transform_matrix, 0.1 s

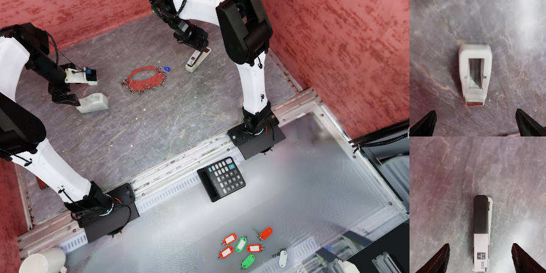R 398 -262 107, 24 -43 -87, -87 -50 1, 70. L 401 227 108, -1 1 -100, -96 28 2, 90. Camera -142 -30 714, 27 -12 -95, -47 -88 -2
right matrix: 0.441 -0.865 0.238 0.398 -0.754 -0.501 -0.425 -0.262 0.487 0.008 -0.873 0.107; gripper: 0.070
left matrix: -0.281 -0.960 -0.014 0.401 -0.960 0.281 0.006 0.227 -0.002 0.015 -1.000 0.108; gripper: 0.090

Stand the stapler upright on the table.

right matrix: 0.433 -0.868 0.245 0.398 -0.756 -0.497 -0.425 -0.263 0.490 -0.001 -0.872 0.112
left matrix: -0.280 -0.960 -0.013 0.401 -0.960 0.280 0.006 0.227 -0.002 0.014 -1.000 0.108
